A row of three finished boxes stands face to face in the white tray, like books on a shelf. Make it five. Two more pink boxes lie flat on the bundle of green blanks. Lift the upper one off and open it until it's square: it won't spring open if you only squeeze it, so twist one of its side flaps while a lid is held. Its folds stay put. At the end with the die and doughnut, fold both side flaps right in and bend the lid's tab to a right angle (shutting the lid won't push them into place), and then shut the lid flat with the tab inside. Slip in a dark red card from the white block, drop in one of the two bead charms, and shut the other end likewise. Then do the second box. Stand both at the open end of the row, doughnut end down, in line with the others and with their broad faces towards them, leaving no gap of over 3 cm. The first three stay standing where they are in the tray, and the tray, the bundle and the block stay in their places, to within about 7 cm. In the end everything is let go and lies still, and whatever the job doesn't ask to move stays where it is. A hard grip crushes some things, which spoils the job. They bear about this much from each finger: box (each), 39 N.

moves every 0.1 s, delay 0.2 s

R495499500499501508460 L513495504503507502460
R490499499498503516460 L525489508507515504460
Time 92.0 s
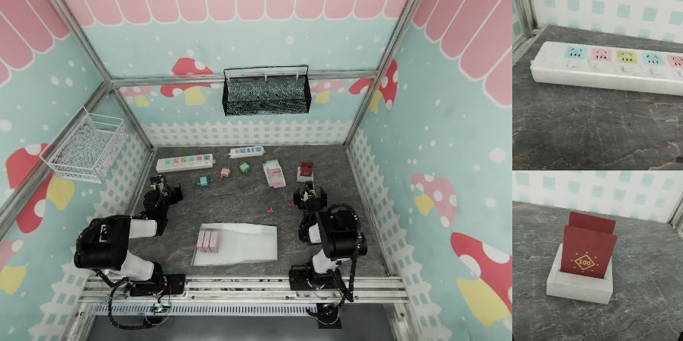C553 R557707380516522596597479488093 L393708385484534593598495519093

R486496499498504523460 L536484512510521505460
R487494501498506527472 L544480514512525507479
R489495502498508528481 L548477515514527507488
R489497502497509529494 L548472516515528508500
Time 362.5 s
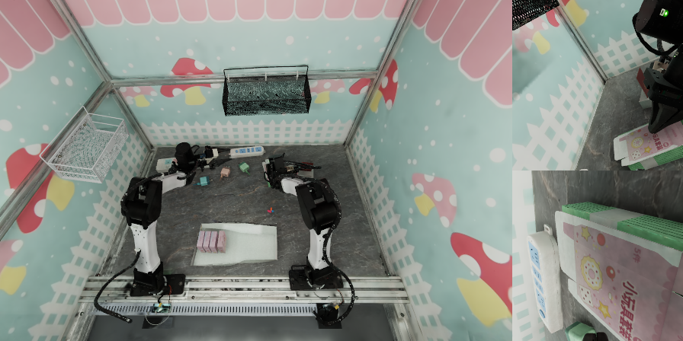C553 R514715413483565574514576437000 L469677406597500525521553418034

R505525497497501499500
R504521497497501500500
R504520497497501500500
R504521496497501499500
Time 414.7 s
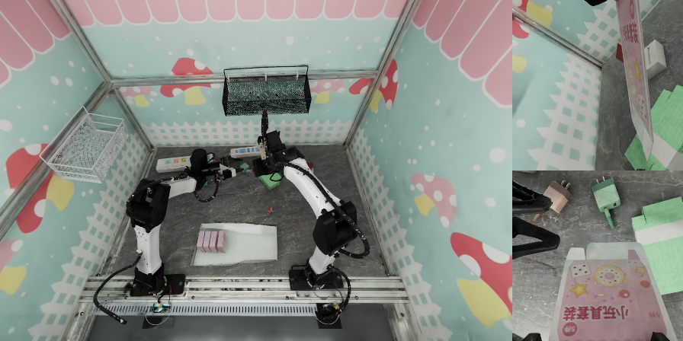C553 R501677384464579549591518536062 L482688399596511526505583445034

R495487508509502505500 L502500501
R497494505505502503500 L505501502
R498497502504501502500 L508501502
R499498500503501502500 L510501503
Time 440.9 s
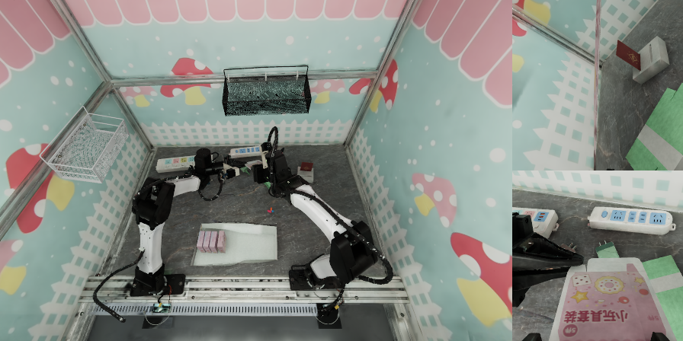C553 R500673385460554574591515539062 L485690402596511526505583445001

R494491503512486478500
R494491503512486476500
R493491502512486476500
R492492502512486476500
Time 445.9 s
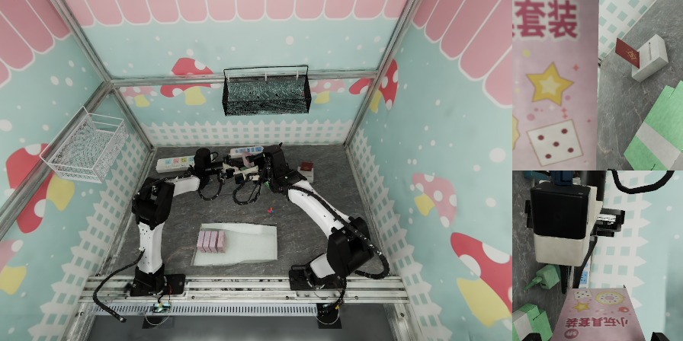C553 R489668383438548562485415551062 L484690403596511526505583444002

R503501497499487508500
R502502498500491506500
R501503499500494504500
R501503499501497503500 L499502500
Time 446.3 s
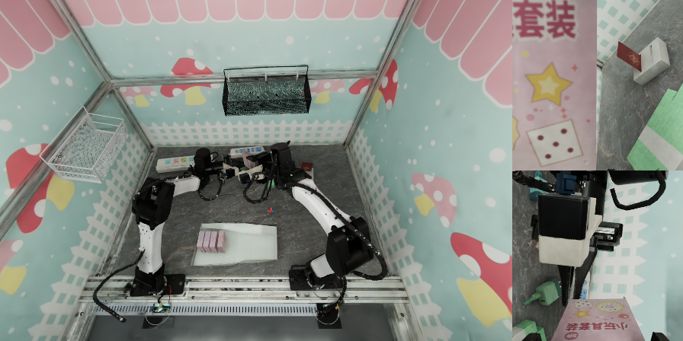C553 R490667382429545555485415550062 L485689402596511526505583445002

R501503500501498503500 L499502501
R501503500501498502500 L499502501
R501502500501498502500
R501502500
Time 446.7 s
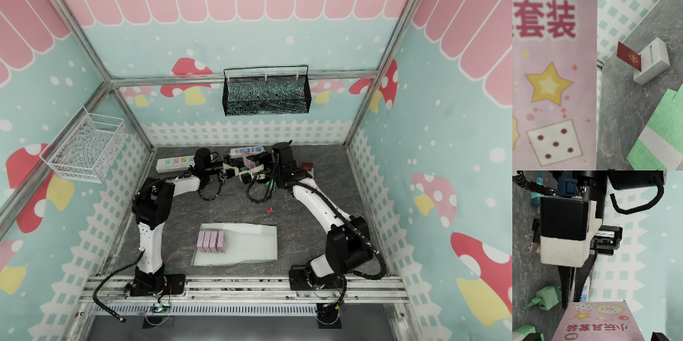C553 R490667382427544553485415550062 L485689402596511526505583445002

hold
hold
hold
hold
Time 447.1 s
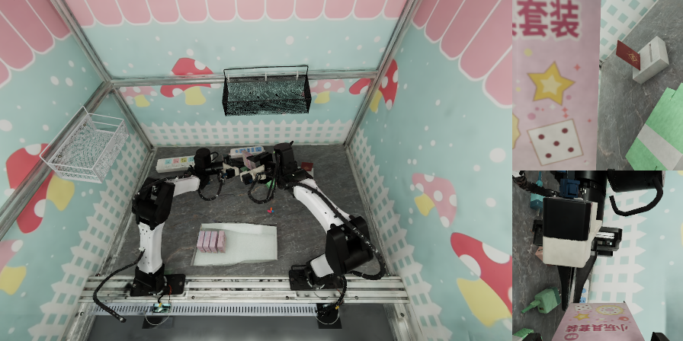C553 R490667382426542552486414550062 L485690402596511526505583444002

hold
L500500500500500500532
L500500500500500500532
L500500500500500500518
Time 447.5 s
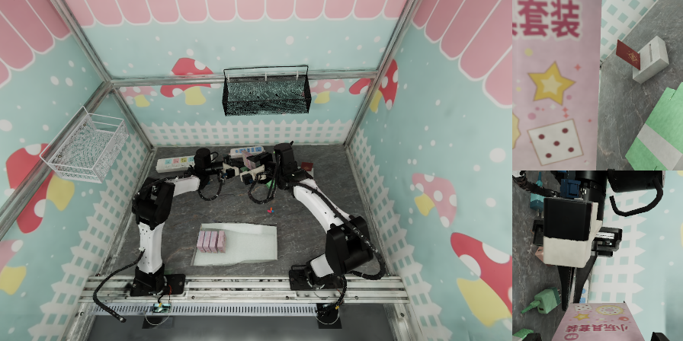C553 R490667382426542552486414549062 L485690402596511526505583444008

hold
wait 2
L488500498
L476500497
L468492493501500498540
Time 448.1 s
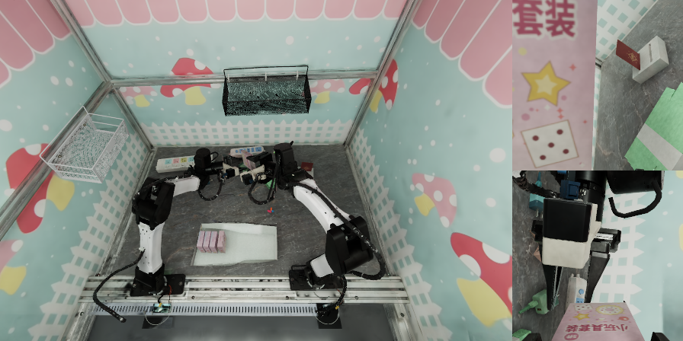C553 R490667382425542552485414548062 L485690402596512526505583444033

L463479492505500497540
L474473493507500496540
L487453483511501493521
L494440474513500490512
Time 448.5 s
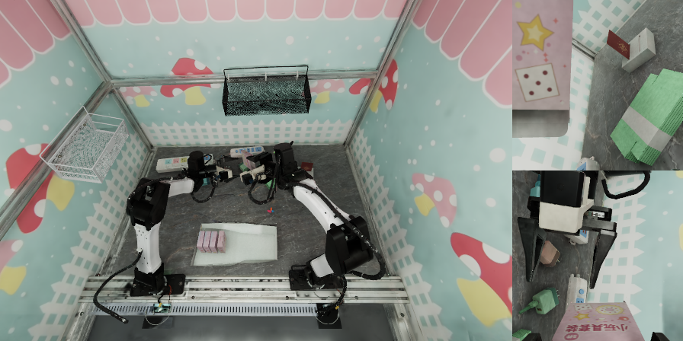C553 R490667382425542552486414549062 L474692400595512528506581442080

L497449477511500491500
L500460487509500493500
L502478497506500496500
L502492499
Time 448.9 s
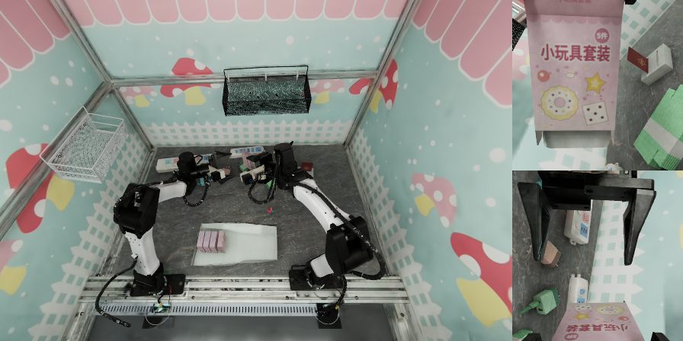C553 R490667382425542552486414549062 L472678394596503529513586450091

L502494499
L502494499
L502495499
L501496500
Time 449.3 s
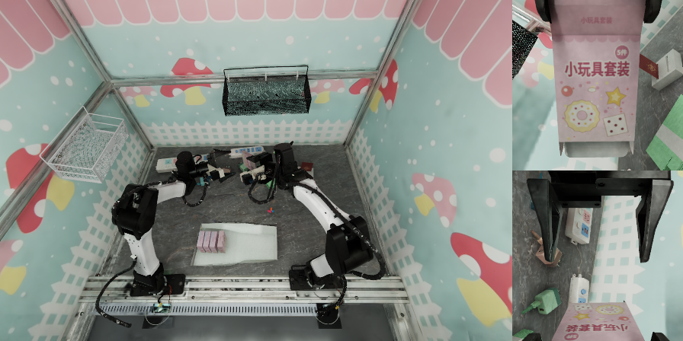C553 R490668382425542552486414549062 L472677394596502529513586451091

L500497500
L500498501
hold
hold
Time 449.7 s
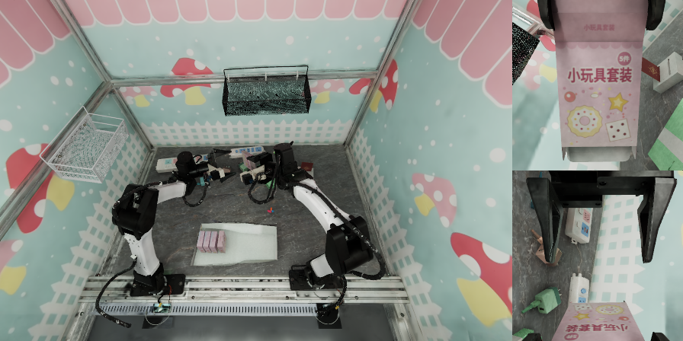C553 R490668382426542552486414549062 L473677394596501528514586451091

L513496499499500500500
L524494498
L526494499498499500500
L524493504
L518493510499496501500
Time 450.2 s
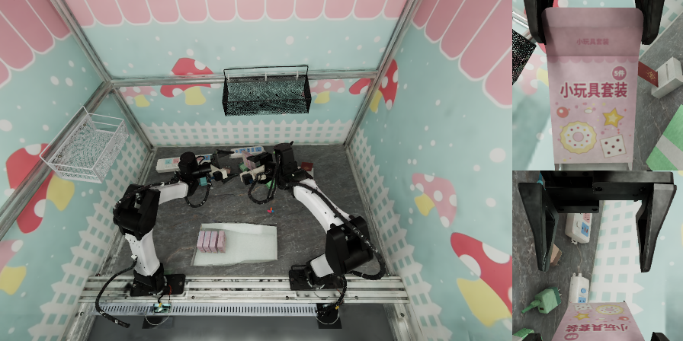C553 R490668382426542552486414549062 L477677392596501527513586450091

L515495513499496501500
L512499512499497501500
L510503511498497501500
L509507512498498501500
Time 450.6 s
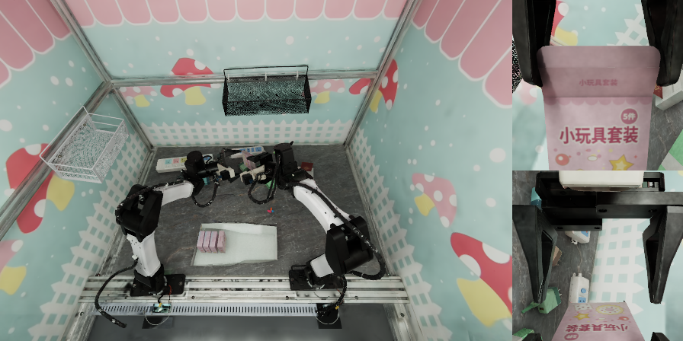C553 R490668382426542552486414549062 L484673392596500527514586451091

L510509512497498501500
L511510512497499501500
L511513512497499502500
L510513512497499502500
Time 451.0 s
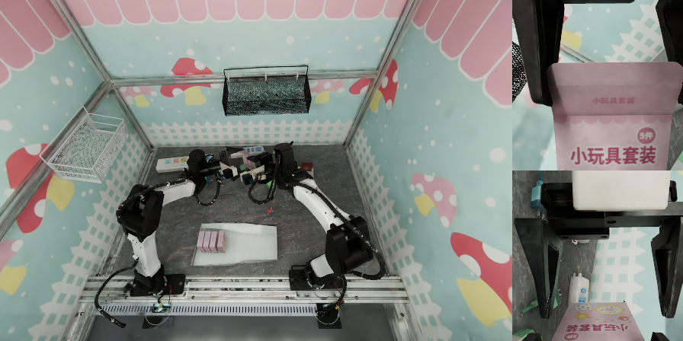C553 R490668382426542552486414549062 L487672393596500528515587452091

L507513511497498502500
L504512510497498502500
L503512509497499502500
L502511509498499501500
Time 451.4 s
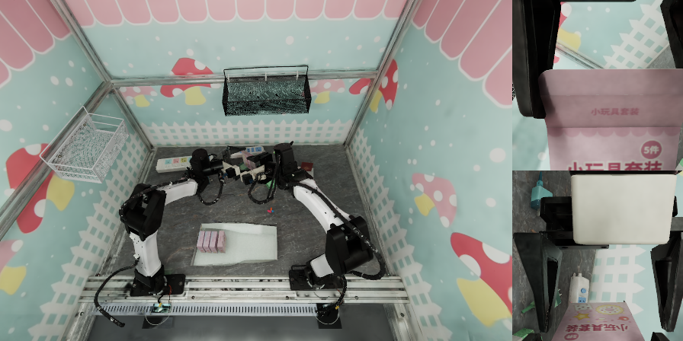C553 R490668382426542552486414549062 L489672393596500529514586451091

L502511509
L502510509
L501509507
L500504504
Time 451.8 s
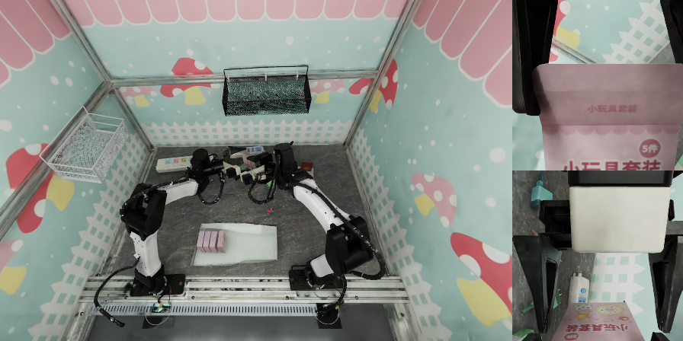C553 R490668382426542552486414549062 L489674394596501529514586450091

L500500502
hold
hold
L499502501
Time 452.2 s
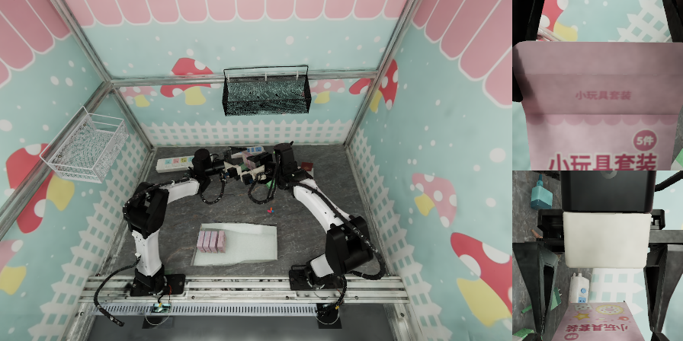C553 R490668382426542552486414549062 L489674395596501529514586450091

L499502500
L500502500
hold
hold
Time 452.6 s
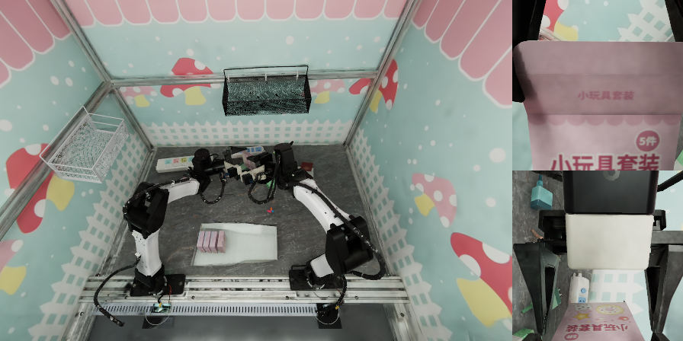C553 R490668382426542552486414549062 L489675395596501529514586450091

L499501500499500501495
L499501500500500501495
L499500500500500500492
L500499500501500500492
L499498500501500500492
L499498500501500500492
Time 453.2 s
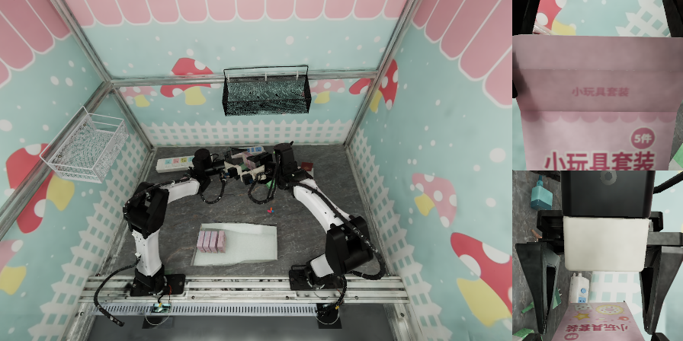C553 R490668382426542552486414549062 L489675395596502529514585449084

L500498500501500500492
L500498500501500500492
L500498500501500500492
L500498500500500500492
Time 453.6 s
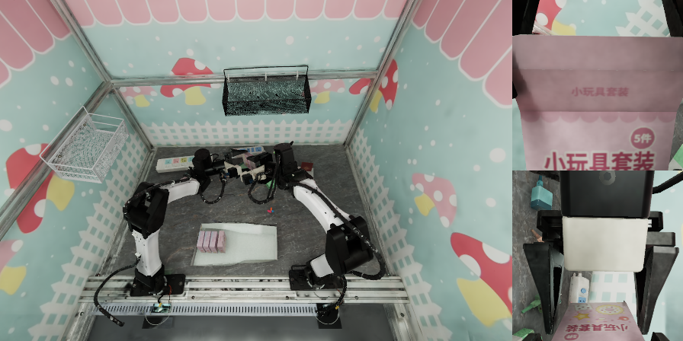C553 R490668382426542552486414549062 L489675395596502529514585449072

L500498500500500500492
L500498500500500500492
L500498500500500500492
L500498500500500500495
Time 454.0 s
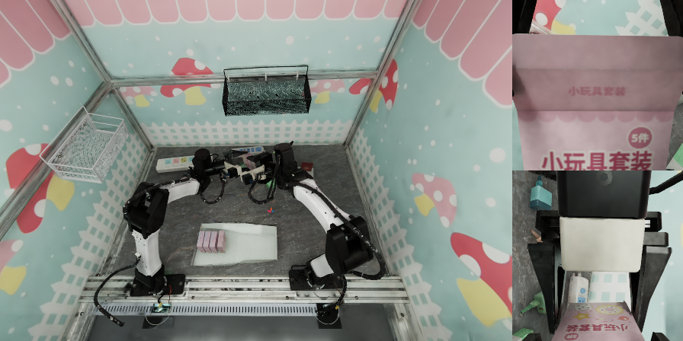C553 R490668382426542552486414549062 L489675395596502529513585450064

L500498500500500500506
hold
hold
hold
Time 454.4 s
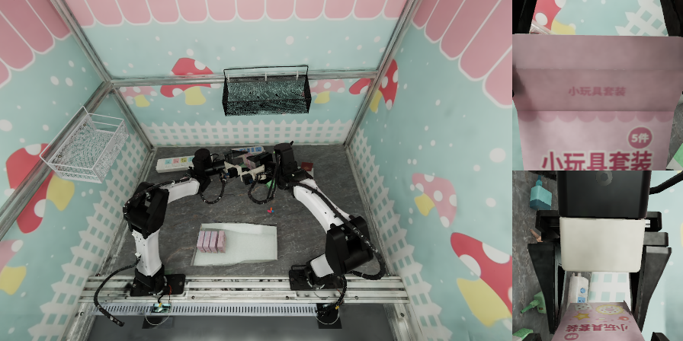C553 R490668382426542552486414549062 L489675395596502529513585450064

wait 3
R500500499500500500522
R500500499500500500522
R500500499500500500514
hold
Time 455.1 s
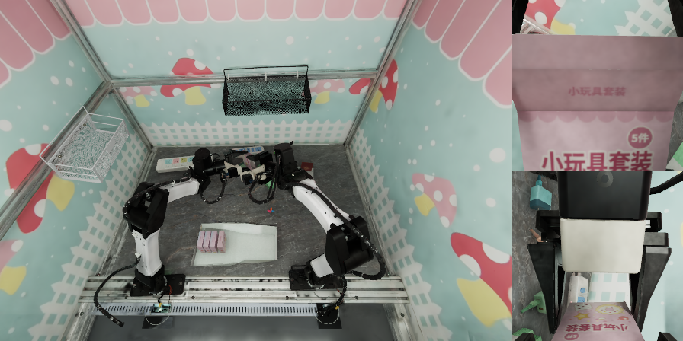C553 R490668382426542552486414549083 L489675396596503529513585449064

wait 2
R508496494
R516491489
R526488485499501500500
R529490485
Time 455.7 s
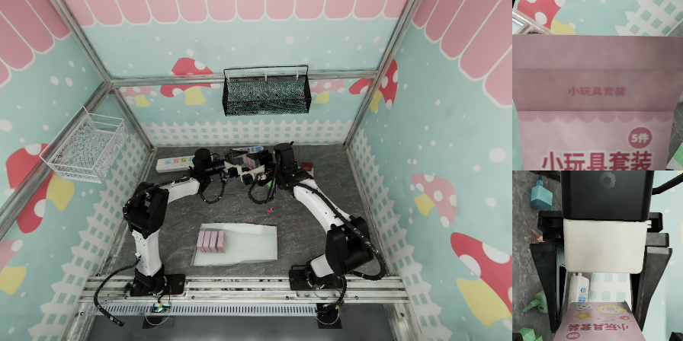C553 R491666382426542553486414549083 L489675396596503529513585449064

R521499487496500500500
R517506493494501499500
R514509497493501499500
R515508500493502499500
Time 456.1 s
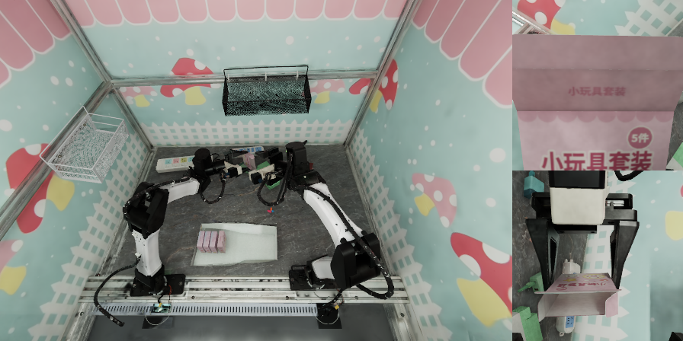C553 R500661379428541556488413548083 L489675396596503529513585449064

R514503500495502499500
R510499500496502500500
R509495501
R508493501499502501500
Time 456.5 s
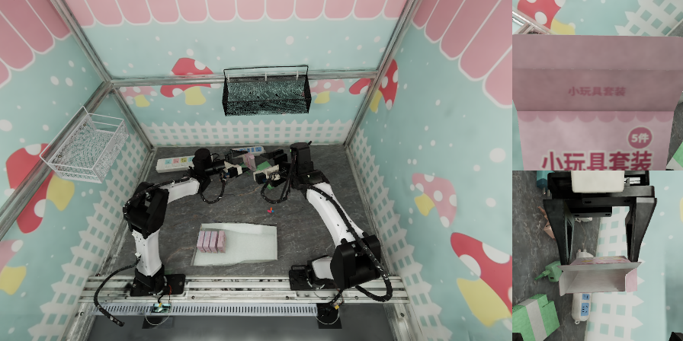C553 R504664379430545556488416554083 L489675396596503529513585449064

R509492502499502501500
R508492501
R506492501484511513460
R503493500470519525460
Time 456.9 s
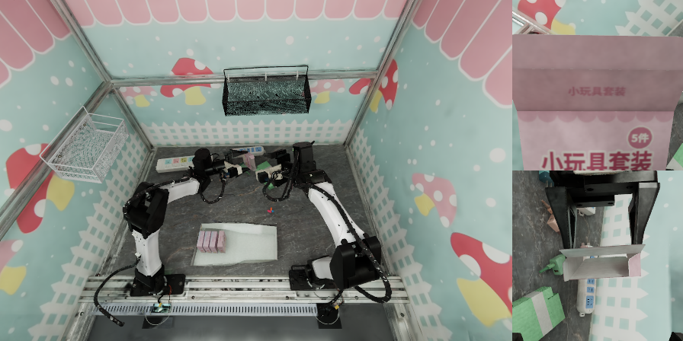C553 R507664379432547557489418556083 L489675396596503529513585449064

R500494499458527536465
R500494500452531541487
R500494500449533544493
R500494500447534545500
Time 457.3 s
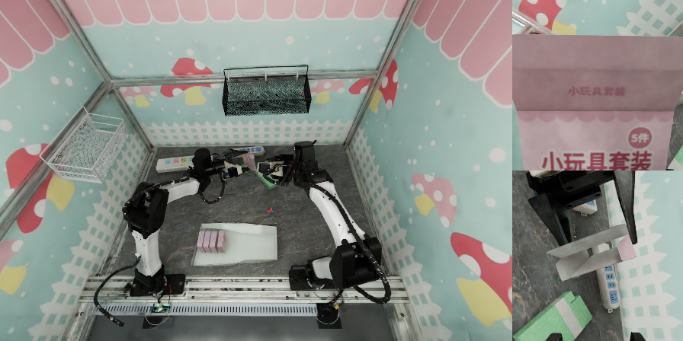C553 R508663379433548557522440577032 L489675396596502529513585450064

R500494500446535546500
R500494501446535546500
R499493501461526534500
R499493501476516522500
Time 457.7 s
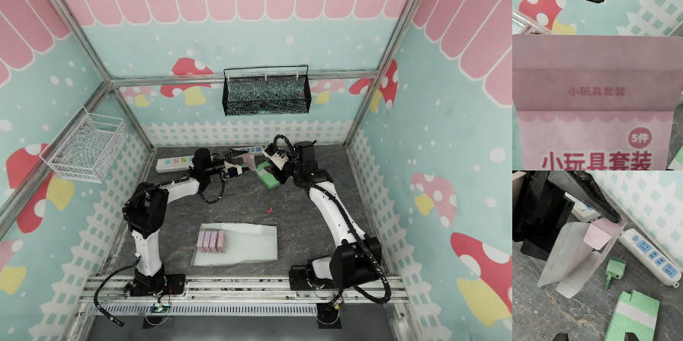C553 R508664379433548556563499577032 L489675396596502529513585450064

R499492501488508513500
R499492502495504507500
R499492502498502505500
R499492501500501503500
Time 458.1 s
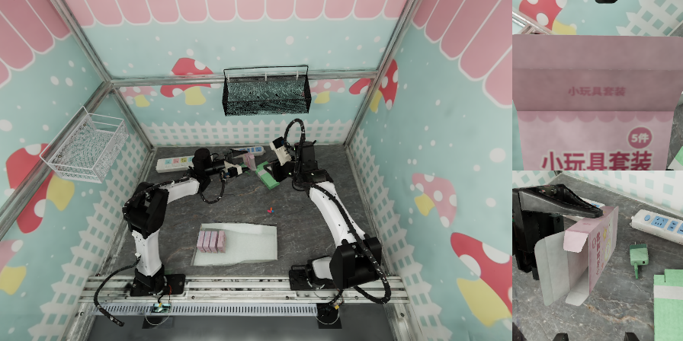C553 R508664379433549556572524565032 L489675396596502529513585450064

R499493501
R500494501
R500495501
R500496501
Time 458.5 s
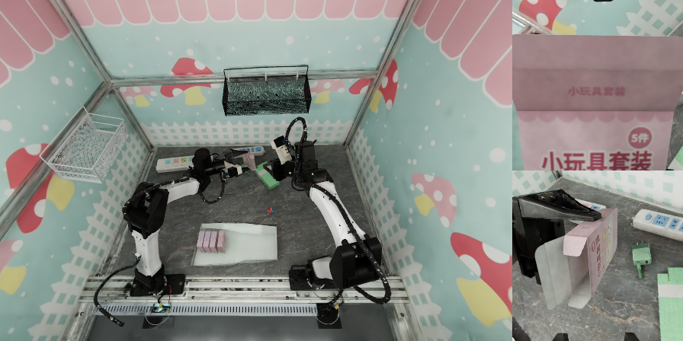C553 R508663379433548556572527564032 L489675396596502529513585450064

R500497501
hold
hold
hold
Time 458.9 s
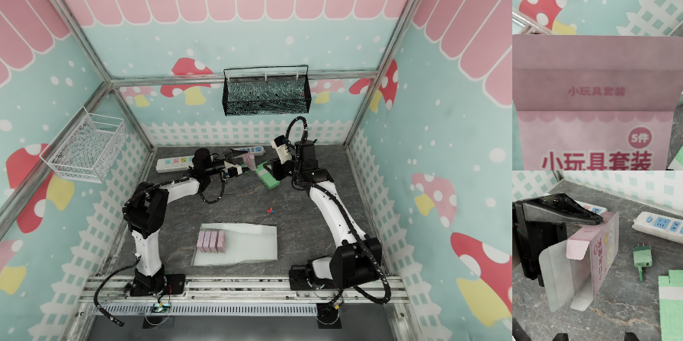C553 R507662379432547556572527564032 L489675396596502529513585450064

R489499497502503498500
R478499493503506496500
R469499490504509495500
R469502490504512494500
R480510501502514494500
R488517511500515494500
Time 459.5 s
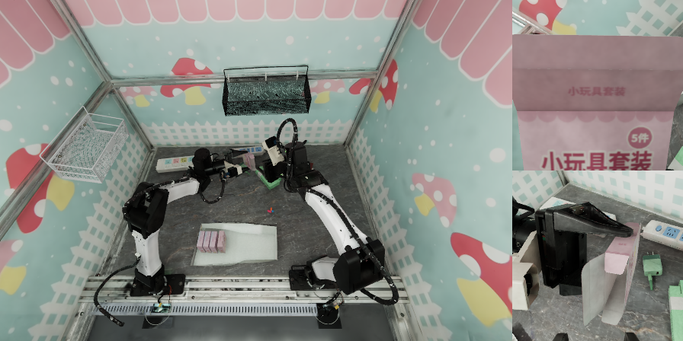C553 R497658374433545559572521566032 L489675396596502529513585450064

R495522519499513495500
R497524523498510496500
R495524523498507497500
R493521521498505498500
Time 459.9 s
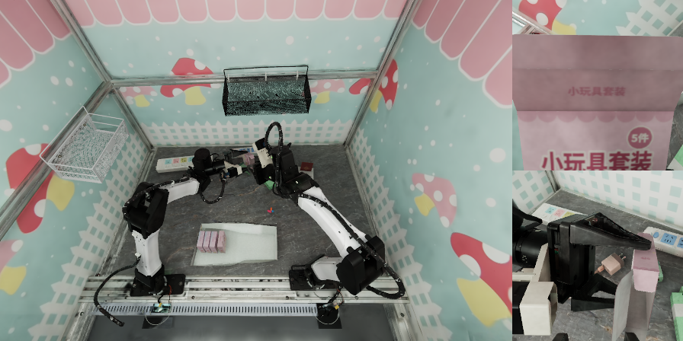C553 R493659376439546564577518561032 L489675396596502529513585450064

R492515519499504499500
R492510518500503499500
R494504514
R496497512
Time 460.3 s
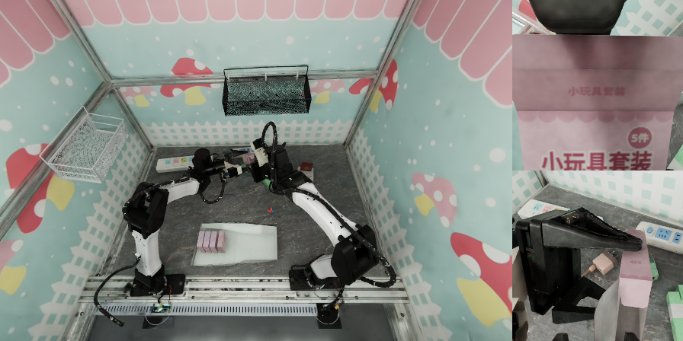C553 R491664381442549565579518558032 L489675396596502529513585450064

R497495511
R497495511
R497498511498502498500
R498506507497502497500
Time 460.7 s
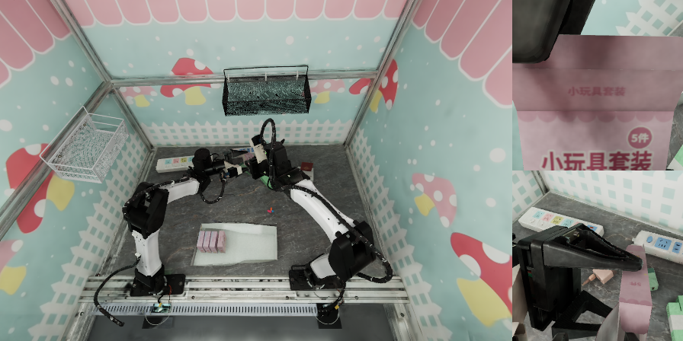C553 R490660383441546566579518558032 L489675396596502529513585450064

R500512505496502496500
R501517503495502496500
R501516503496502496500
R501515504496503497500
